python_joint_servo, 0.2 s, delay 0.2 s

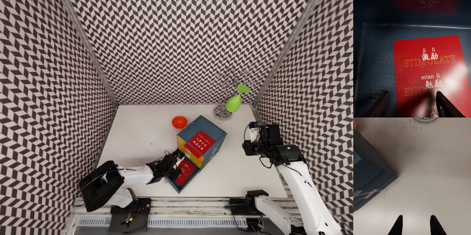R joints 5 53 60 -62 -1 0, 234 -284 232, 56 6 -83, 9 -100 -1, 30. L joints -52 80 24 4 -2 -6, 194 69 24, 39 -45 -80, -71 -70 5, 55. Camera -113 55 889, 63 2 -78, 1 -100 -2
right.servo_j([0.090, 0.922, 1.051, -1.090, -0.009, 0.004])
right.gripper.move(0.030)
left.servo_j([-0.904, 1.400, 0.412, 0.066, -0.034, -0.109])
left.gripper.move(0.055)

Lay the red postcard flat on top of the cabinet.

left.servo_j([-0.906, 1.422, 0.397, 0.111, -0.032, -0.110])
left.gripper.move(0.057)
